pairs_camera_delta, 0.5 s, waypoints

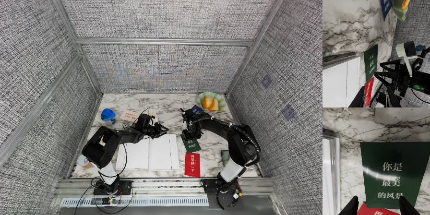R 184 212 893, -8 63 77, 97 -13 22, 56. L 30 156 877, 87 11 48, 42 -67 -61, 29. Camera 868, 2 -64 -77

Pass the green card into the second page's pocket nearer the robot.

R: position x=+19 y=+2 z=+11 rotation rx=-0.6 ry=+2.3 rz=-3.6 grip=+1 | L: position x=+42 y=-3 z=+18 rotation rx=+1.6 ry=+0.6 rz=-1.7 grip=-1
